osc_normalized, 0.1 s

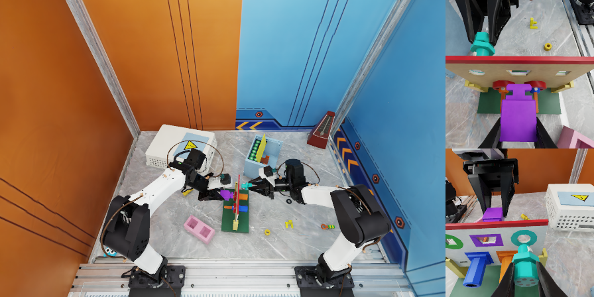R 307 -56 141, 8 97 -21, 100 -8 -2, 26. L 263 70 147, -5 -71 -71, -100 7 0, 34. Camera -127 61 900, 64 0 -77, 0 -100 0

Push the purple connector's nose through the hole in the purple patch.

[0.000, 0.000, 0.000, 0.000, 0.000, 0.000, 1.00, 0.001, -0.015, -0.005, 0.000, 0.000, 0.000, 1.00]
